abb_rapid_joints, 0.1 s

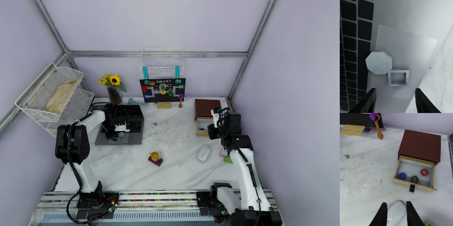R joints -3 57 58 -44 -10 -10, 297 -286 234, 72 14 -67, 19 -98 0, 26. L joints -2 110 80 -60 -1 72, 356 287 46, 1 0 -100, -97 -25 -1, 51. Camera -130 -54 881, 63 -1 -78, -1 -100 1
T_ROB_R: MoveAbsJ [-3.3,56.9,57.6,-43.5,-10.4,-9.6], vmax, fine, tool0;
T_ROB_R: g_MoveTo 25.6;
T_ROB_L: MoveAbsJ [-2.5,110.0,80.1,-59.5,-0.6,72.4], vmax, fine, tool0;
T_ROB_L: g_MoveTo 50.7;

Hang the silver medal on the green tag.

T_ROB_R: g_MoveTo 26.1;
T_ROB_L: MoveAbsJ [-2.6,110.5,78.5,-57.3,-0.6,72.2], vmax, fine, tool0;
T_ROB_L: g_MoveTo 51.4;
